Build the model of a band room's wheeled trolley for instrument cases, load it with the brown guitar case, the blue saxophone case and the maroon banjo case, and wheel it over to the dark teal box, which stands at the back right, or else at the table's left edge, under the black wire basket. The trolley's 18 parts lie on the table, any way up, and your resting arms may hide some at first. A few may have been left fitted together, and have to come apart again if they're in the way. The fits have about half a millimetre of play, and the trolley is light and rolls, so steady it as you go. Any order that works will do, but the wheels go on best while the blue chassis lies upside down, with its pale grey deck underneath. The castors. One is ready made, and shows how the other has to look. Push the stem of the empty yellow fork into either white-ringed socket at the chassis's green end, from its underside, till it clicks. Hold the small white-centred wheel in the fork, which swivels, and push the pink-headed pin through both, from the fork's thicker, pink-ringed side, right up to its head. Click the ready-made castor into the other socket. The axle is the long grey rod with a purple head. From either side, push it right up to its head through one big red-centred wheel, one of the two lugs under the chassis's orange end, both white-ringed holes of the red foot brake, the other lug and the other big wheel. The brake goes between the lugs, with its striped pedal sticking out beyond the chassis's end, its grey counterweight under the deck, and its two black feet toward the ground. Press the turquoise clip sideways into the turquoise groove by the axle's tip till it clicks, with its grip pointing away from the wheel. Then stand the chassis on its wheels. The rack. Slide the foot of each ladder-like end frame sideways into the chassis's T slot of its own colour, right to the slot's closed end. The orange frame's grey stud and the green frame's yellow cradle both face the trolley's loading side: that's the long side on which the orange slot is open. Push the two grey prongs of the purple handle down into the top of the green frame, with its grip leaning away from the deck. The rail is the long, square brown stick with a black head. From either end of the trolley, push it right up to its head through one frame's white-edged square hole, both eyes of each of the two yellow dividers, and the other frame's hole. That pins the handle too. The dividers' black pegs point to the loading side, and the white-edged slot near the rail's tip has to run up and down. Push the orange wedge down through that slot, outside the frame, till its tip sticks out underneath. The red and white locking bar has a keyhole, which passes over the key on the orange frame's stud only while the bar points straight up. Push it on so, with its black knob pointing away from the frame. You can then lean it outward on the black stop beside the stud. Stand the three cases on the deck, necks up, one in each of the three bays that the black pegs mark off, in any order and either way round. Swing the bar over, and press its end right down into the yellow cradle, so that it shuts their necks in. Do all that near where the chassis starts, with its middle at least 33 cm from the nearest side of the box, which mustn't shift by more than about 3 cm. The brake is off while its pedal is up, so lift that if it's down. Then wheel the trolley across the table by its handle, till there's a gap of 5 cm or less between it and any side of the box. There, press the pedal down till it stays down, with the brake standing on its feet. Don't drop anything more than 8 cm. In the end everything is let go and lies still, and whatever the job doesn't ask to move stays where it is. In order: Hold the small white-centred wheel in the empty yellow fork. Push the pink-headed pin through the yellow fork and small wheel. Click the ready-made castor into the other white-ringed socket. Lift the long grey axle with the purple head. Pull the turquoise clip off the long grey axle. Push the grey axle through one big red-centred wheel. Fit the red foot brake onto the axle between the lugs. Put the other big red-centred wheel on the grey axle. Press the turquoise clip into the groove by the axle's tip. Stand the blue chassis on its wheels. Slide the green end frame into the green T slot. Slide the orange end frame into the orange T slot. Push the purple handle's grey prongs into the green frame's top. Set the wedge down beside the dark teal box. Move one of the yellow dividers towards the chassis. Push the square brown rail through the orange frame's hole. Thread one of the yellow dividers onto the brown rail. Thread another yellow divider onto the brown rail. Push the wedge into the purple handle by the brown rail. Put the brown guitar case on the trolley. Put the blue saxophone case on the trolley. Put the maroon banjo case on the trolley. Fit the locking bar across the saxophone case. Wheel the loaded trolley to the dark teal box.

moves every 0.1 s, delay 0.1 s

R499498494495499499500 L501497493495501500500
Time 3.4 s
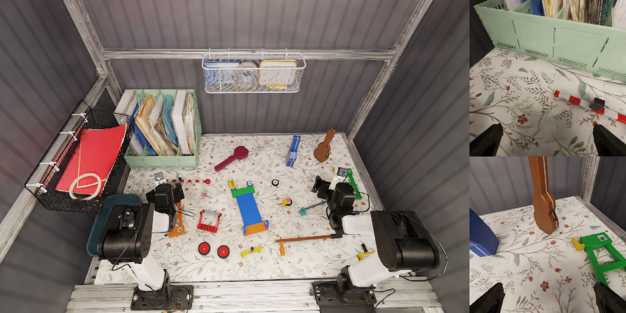C551 R596701378518534592597509478089 L420712375466546582593503537089

R498496488490498499500 L502495486490502500500
R499489488487497497500 L503486487488504501500
R499484493485496496500 L504479491487506502500
R500493496480494494500 L505485495483508503500
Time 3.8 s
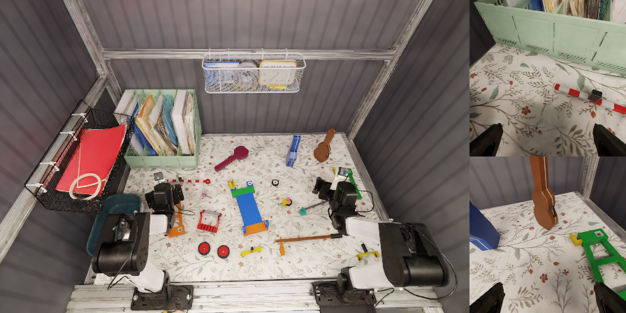C551 R596698375517540590597507479089 L421709372468552579594505535089

R501506494475493493500 L504493495479509503500
R501515488471492493500 L504502489474510502500
R500517484469491493500 L503505484472511502500
R500513479469490494500 L504502479472512501500
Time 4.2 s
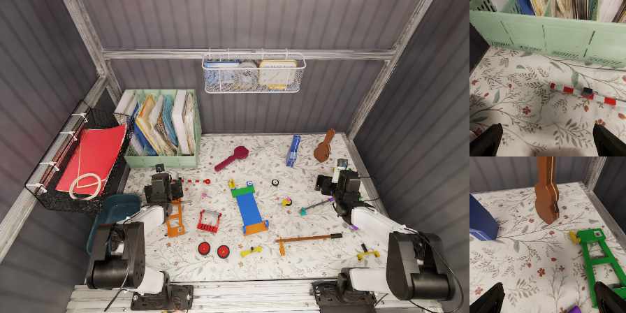C551 R596696375514558580599497485089 L422705373474566570596513524089

R500511476469490495500 L505498475472513500500
R499510469469489496500 L507493471473513498500
R498509465468489497500 L508489467473513498500
R497505459468488499500 L509486461473513496500
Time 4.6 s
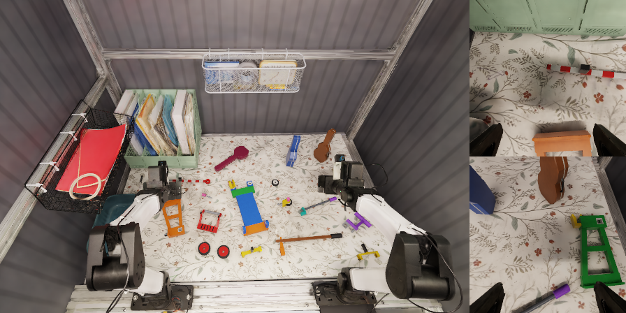C551 R596696371511576564599490495089 L423703368481582555598516510089

R497501456467488500500 L509483456473513496500
R496496450468488501500 L510479451473513494500
R495492447468488502500 L512476447473513493500
R495496455475491502500 L510482457479510495500
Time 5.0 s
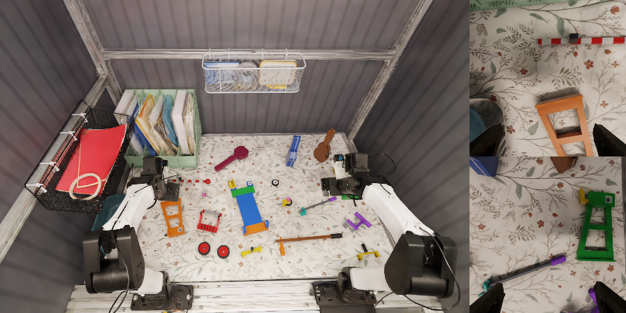C551 R596692361505590544599490507089 L425697359490593536599513496089

R495494456476491502500 L510482457481509494500
R494494458478492503500 L510482457483508494500
R495490461480492503500 L509478460484507494500
R496490467483494503500 L508479467488506495500
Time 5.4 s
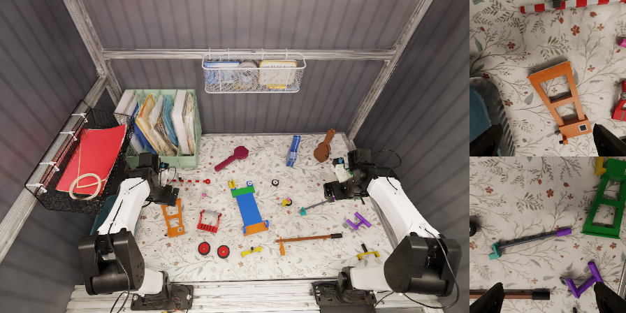C551 R595689352502596528599494515089 L428693349496598521599507487089

R496483469485494503500 L507471470490505495500
R497474471486494503500 L506463472492505495500
R498478477490495503500 L504467478495504496500
R498487482492496502500 L503478482496503497500
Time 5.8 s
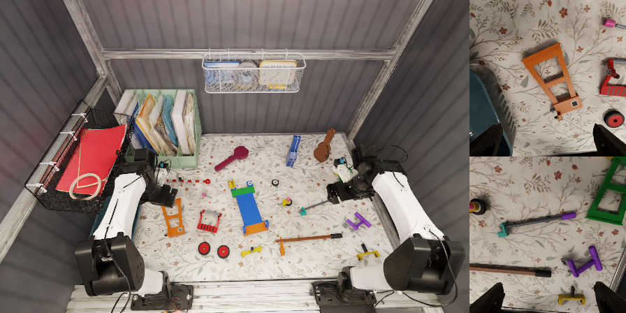C551 R594682347499598520598497519089 L429684346500599517598503483089

R498499483492497502500 L503491483496502498500
R498500487494498502500 L503494486496502498500
R498499490495498501500 L502494490
R498499492496498501500 L502493491
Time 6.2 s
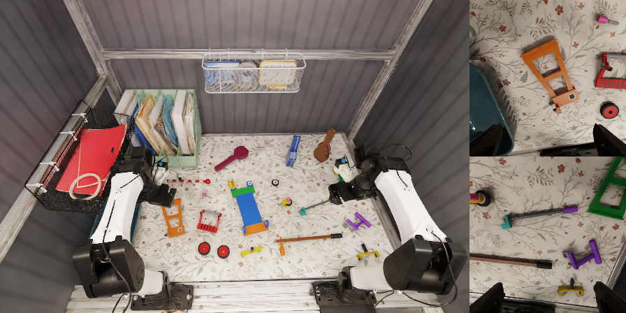C551 R594682345498599516598498521089 L429684343501599513598501481089

R499498494497499501500 L501493494
R499499497 L501494496
L500496498
L500499499
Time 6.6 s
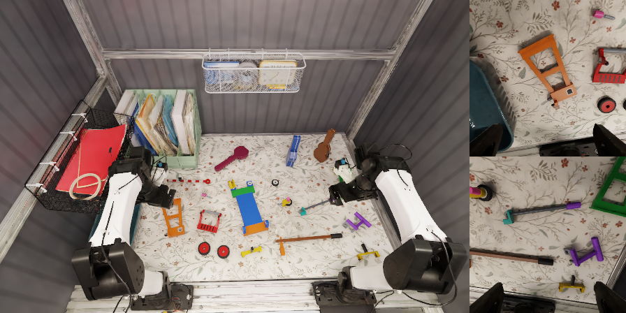C551 R594682343497599513598500522089 L430682341502599513598500480089

hold
hold
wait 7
R499500506500493498500 L502502505500507501500
R498501511499486496500 L504503509500514501500
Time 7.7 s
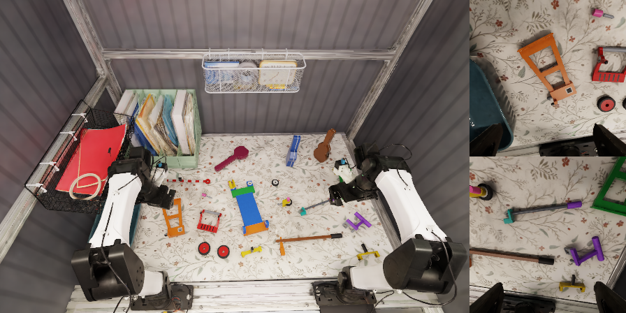C551 R594682343497599513597500523089 L430682341503599513598500480089

R495502518499480494468 L507506515499521501460
R492503522498476493468 L509510519498525501460
R489504524498473492482 L513513521498528501464
R489504525498472491500 L514514521499529501484
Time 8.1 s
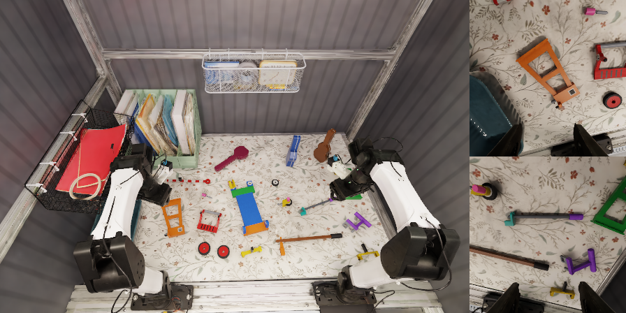C551 R591683351498599511591498542057 L431683346504599511592501460043

R488506524498472491500 L515513521499529501492
R487506525499472491500 L515513521499529501500
R486507525499472491500 L515514521499529500500
R485508525499472491500 L516515520499529500500
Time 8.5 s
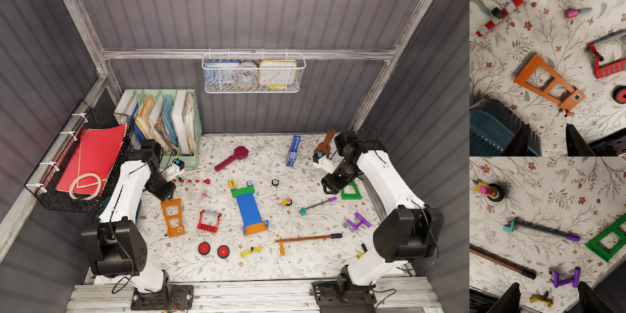C551 R586685359501600509576493565056 L435686352505599509578502437035

R483509524498472491500 L517516519499529500500
R482510524498472491500 L518517519499529500500
R481511523498472491500 L519518518499529499500
R480513521498472491500 L519519518499529499500
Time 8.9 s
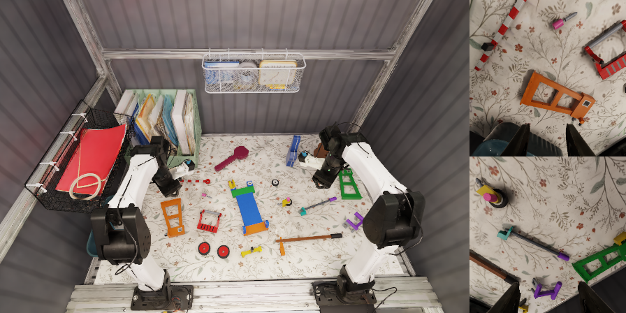C551 R580688368505600509555490583056 L439690358507599507558502418035

R479513520498472491500 L519519517499529499500
R478514520498472491500 L520520516499530499500
R477515520498472491500 L521521515499530499500
R476516519497472491500 L521522514498530499500
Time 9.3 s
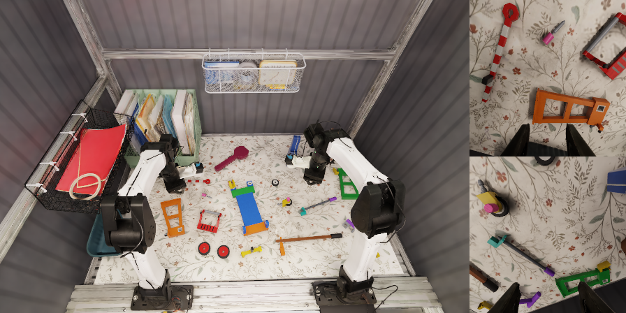C551 R573691374508599509534489594056 L443694363509599505537502407035

R475518517497472490500 L522522514498529498500
R475519515497472490500 L522523513498529498500
R474520512496472490500 L523524511498529498500
R474520513497472490500 L523525510498529498500
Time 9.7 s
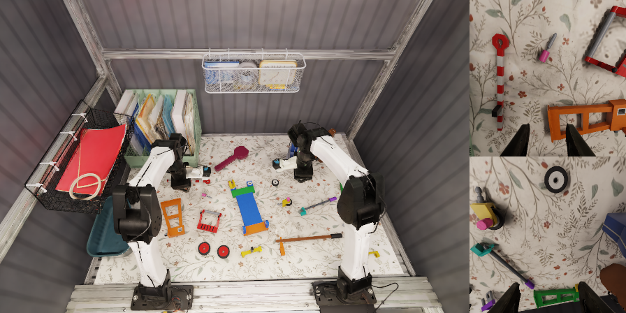C551 R563697381513599509503490599056 L449700368510599502506501400035

R473520512497472490500 L524525509498529498500
R472522510496472490500 L524526509498529498500
R473521508496473490500 L523526506498526498500
R477520505496476490500 L520524504497521498500
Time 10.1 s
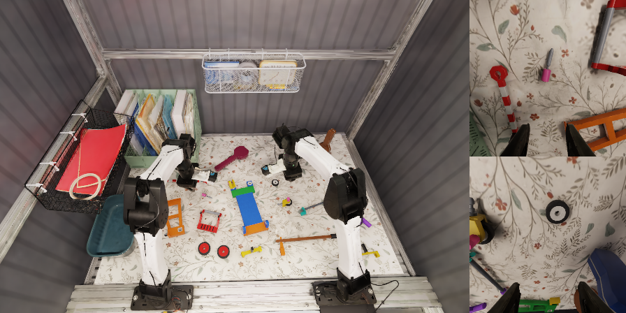C551 R552703386516598512476493597056 L455706372511599500480502402035

R482517502497479491500 L517522501496517498500
R487514500497484492500 L512516500496511498500
R490512500498488493500 L509512497496507498500
R492511500498491494500 L507510495496504498500
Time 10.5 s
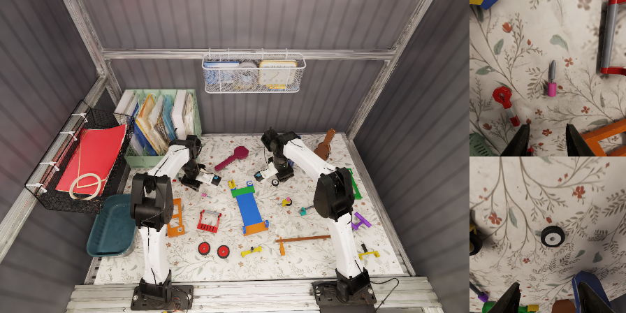C551 R546707387518597513460496591056 L458710374512599498468502405035

R493511498498492495500 L506509494496503499500
R494510497498493495500 L505509494496502499500
R494510497498493495500 L505509494496502499500
R493510498498494495500 L505509494496501499500
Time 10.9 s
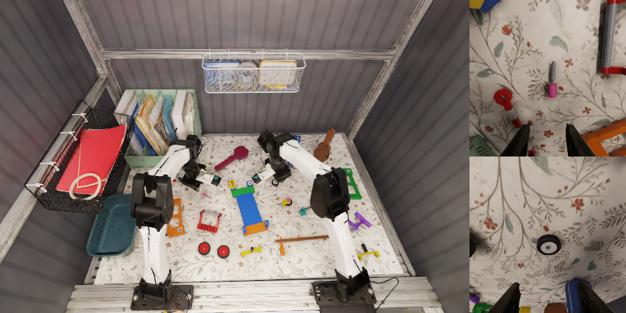C551 R544709387519597513454497589056 L459710374512599497466502406035

R493510498498494495500 L503507495497501499500
R496509497498496495500 L502504496
R499507495498497495500 L500501497
R501505495498498495500 L499501497
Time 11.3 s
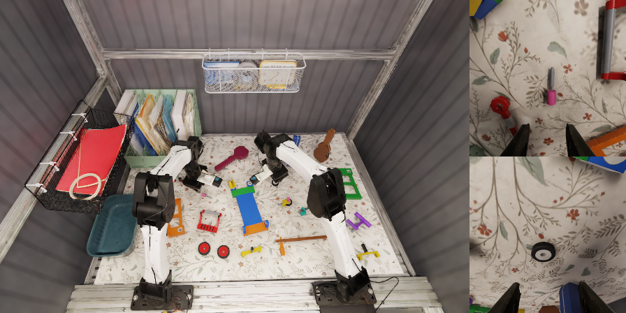C551 R542711388519597514452497587056 L460711373513599495465500406035

R502505495498498496500 L499501497
R502505495498498496500 L499501497
R502506494498498495500 L499501497
R502506494498498496500 L499501497
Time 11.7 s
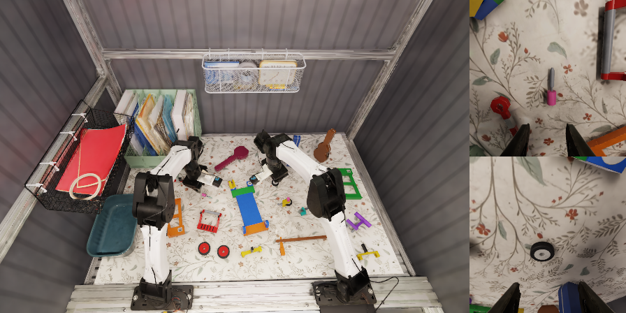C551 R542710388520597514451497587056 L460712373513599495465500406035

R502505494498499497500 L499501497
R503504495498499498500 L499500498
R504503497
R502502498
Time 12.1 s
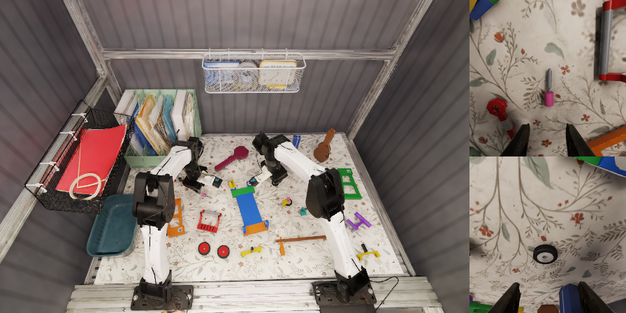C551 R542711387522597514450499586056 L460712372513599494465499406035

hold
hold
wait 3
R500505505502500501500 L501506504502500501500
R500511509503500501500 L502512508504500501500
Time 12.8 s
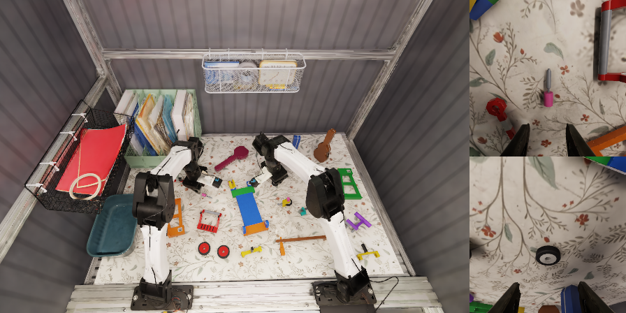C551 R542712386523597512449501586056 L459712372513599494465499406035

R501516510503500501500 L502518507504499501500
R501516511504500502500 L502520507504499501500
R501516509503500501500 L502519506503499501500
R502513508 L502514507503499501500
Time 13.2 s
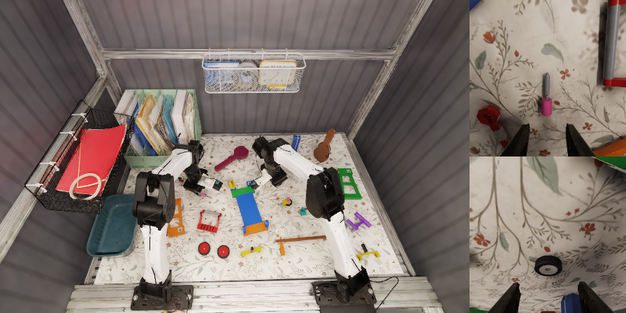C551 R543718386523597512448501586056 L460717371513599495465500406035

R502508509503501501500 L502513506
R502508507 L501513504501499501500
R503508506501501501500 L501514502
R503509505 L501514502
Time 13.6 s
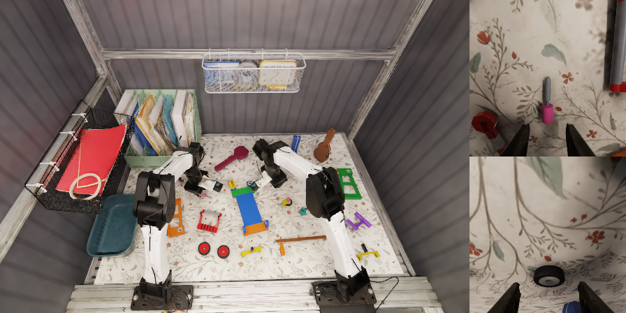C551 R543720387523597513449501586056 L460719372513599495465500406035

R503509505 L501515501500499501500
R503509504501500500500 L502513502
R501505505 L502510503
R500502506 L502508504
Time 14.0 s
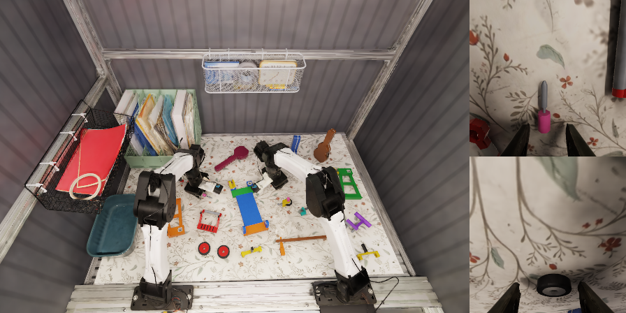C551 R544722386523596512449502586056 L460721371513599494465499406035

R500501506 L501506504
R500501506 L501506504
R500501506 L501506503
R500501505 L501505503
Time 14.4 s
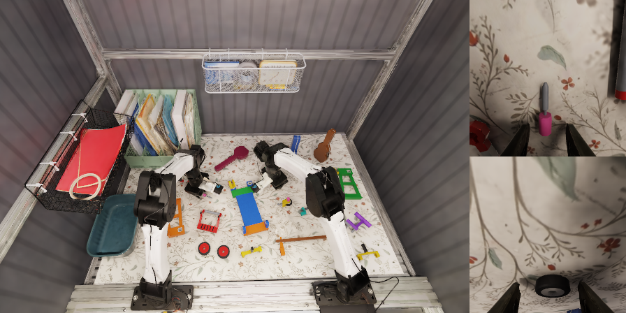C551 R544723387523596512448501586056 L460722371513599495465500406035

R500500504 L500503502
R500499503 L499502501
R499498502
R499498502
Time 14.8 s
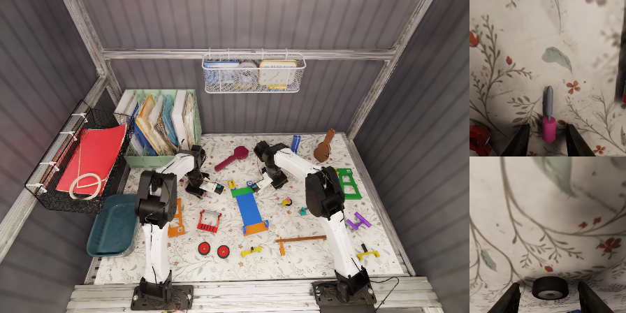C551 R544723388523596513449501586056 L461723372513599495465500406035

R499498501
R499498501
hold
hold
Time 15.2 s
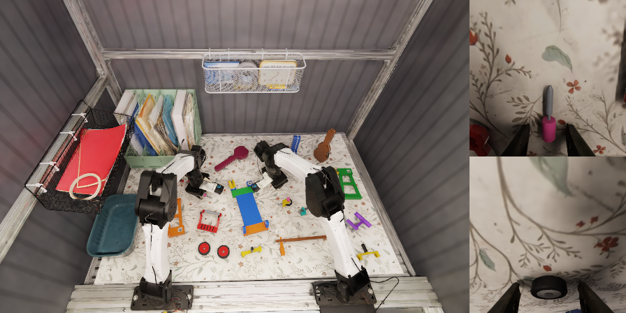C551 R544723388523596513449500586056 L460723372512599495466500406035

hold
hold
hold
hold
R500500499499500500460 L500499500499501500466
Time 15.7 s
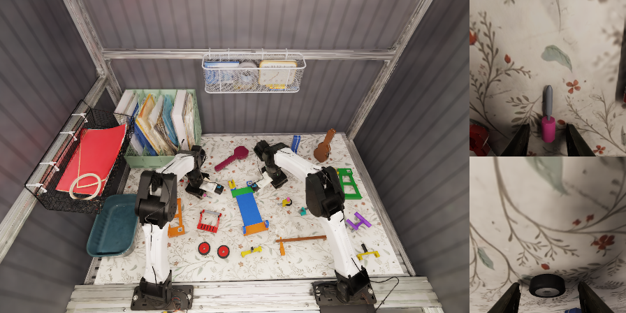C551 R544723388523596514449500586056 L460723372512599495466500406035

R500500499499500500460 L500499500500501500466
R500500499499500500463 L500499500500501500487
R501502497499500500469 L500499500500500500490
R501502498499500500469 L500499500500500500490
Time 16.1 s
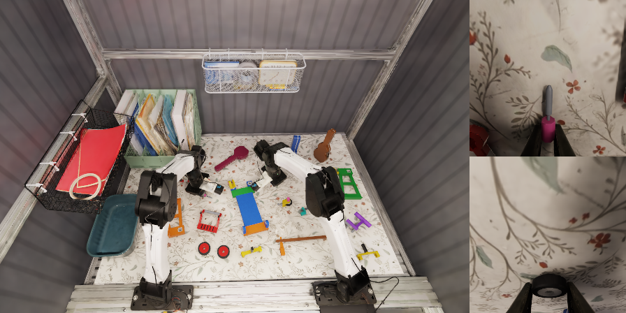C551 R544722388523596514449500586033 L460723372512599495466500406011

R501501498499500500469 L500499500500500500490
R501501498
R501502498
R501501498
R500501499
R500501498
R501501499
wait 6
R499492496498500501490
R498483492496500501490
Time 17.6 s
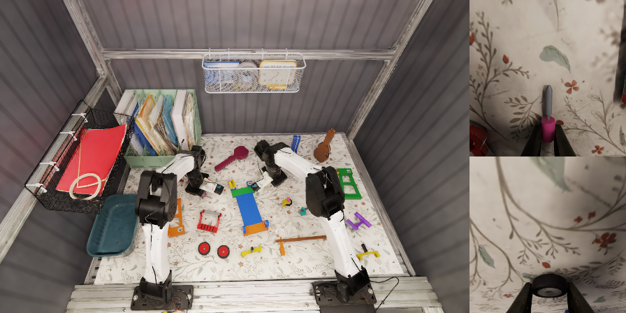C551 R545722388523596513449501586033 L460723371512599495466499406011

R489477493495501507490
R479471497497502512490
R467476498496503519490
R460483495493504523490
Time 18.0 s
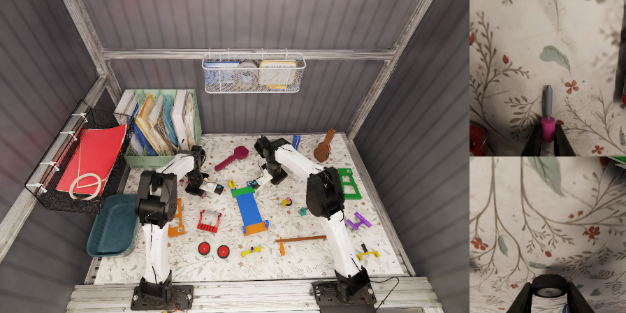C551 R541716387515598509449500586033 L460723371512599495466499406011

R454487493491504526490 L499491503501499501490
R451490491489504527490 L499482505502498501490
R451488489488504528490 L496477510507496502490
R450484489488505529490 L493475513512493503490
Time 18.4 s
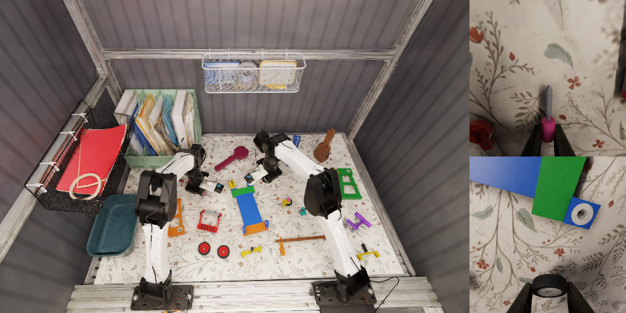C551 R529714386492600500451496587033 L460721373511599496466501406011

R450478488488504530490 L488478514517490503490
R450474489488504530490 L485479518522487503490
R451470489488503530490 L487485518524485503490
R451468489487503530490 L489490520525484503490
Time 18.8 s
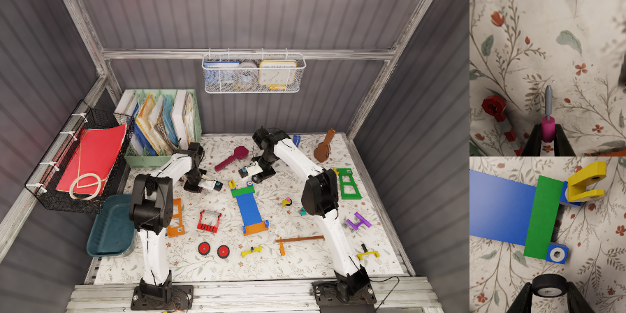C551 R516709383466594491455492589033 L457717374507599511474512404011

R453468491488503530490 L495491520525483501490
R455467494488503531490 L500490521526483499490
R458472498489503530490 L506486522528483497490
R459475505491504531490 L511484522529483496490
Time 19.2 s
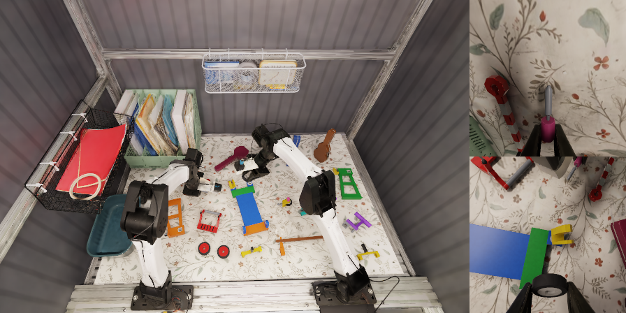C551 R506702381444581482459492591033 L456719375502596528487528405011

R464481507491504530490 L512481520529483494490
R468486507490504529490 L511479518529483493490
R474486508489503529490 L509479514527484492490
R477483509490503529490 L509478512526485491490
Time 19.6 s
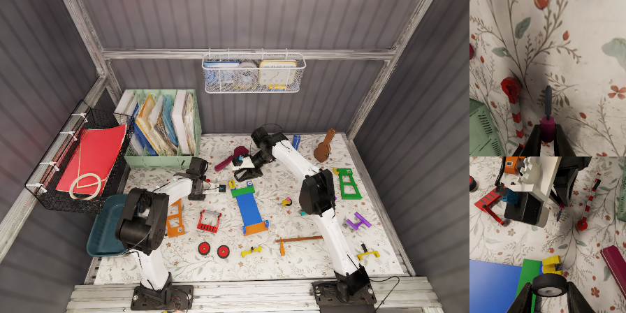C551 R498702381427564476464493593033 L459719375499589546499546411011

R481483508490502529490 L508478511524487491490
R484486504489501528490 L507478510522488491490
R487485504492500526490 L506477511520489491490
R490485504494499524490 L506477511520489491490
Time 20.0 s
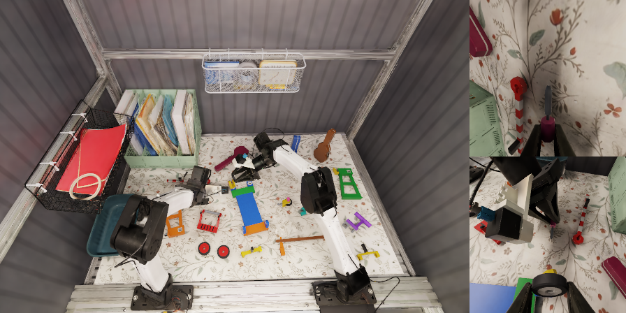C551 R495705381416546472468499595033 L461718374499583556509556417011

R493491504496499518490 L509478510519489491490
R496497503497499513490 L511480509518490491490
R497499502498499509490 L510481510515492492490
R497499502499499507490 L512482510515493492490
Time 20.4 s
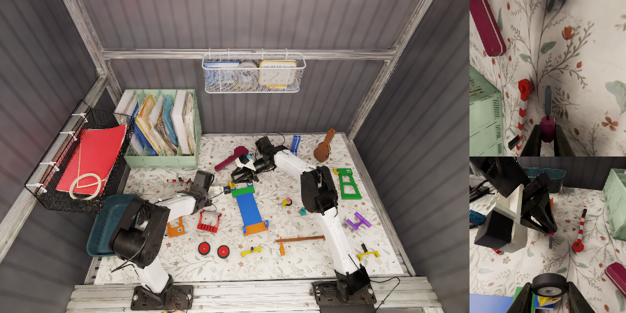C551 R495706381411533470468500595033 L464717373499577564518563425011

R497496502499499506490 L514483509514493493490
R497493502500499505490 L514485507512494494490
R497493502500500504490 L513487507510495495490
R497493502500500504490 L509490507508496495490
